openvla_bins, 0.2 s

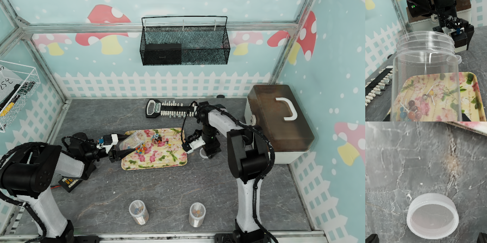R 108 125 949, 0 65 76, -37 -71 60, 82. L -213 90 856, 94 -23 26, 31 88 -36, 53. Camera 864, 1 -63 -78

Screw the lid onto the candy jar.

128 132 133 130 128 128 225 128 128 128 128 128 128 37
